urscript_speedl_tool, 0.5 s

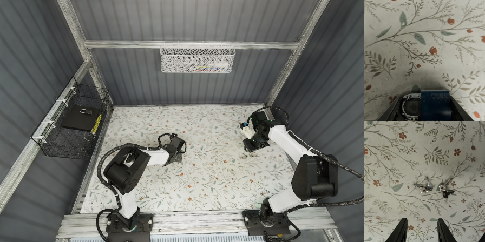R 363 771 471, 0 98 19, 93 -7 35, 39. L -43 875 490, 4 84 54, 99 2 -11, 62. Camera 890, 1 76 65, 100 -1 0

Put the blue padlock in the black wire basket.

speedl(in_tool([0.000, 0.000, 0.000, 0.00, 0.00, 0.00]), a=5) # right
rq_move(147) # right
speedl(in_tool([0.097, -0.122, -0.204, 0.13, 0.07, -0.17]), a=5) # left
rq_move(198) # left
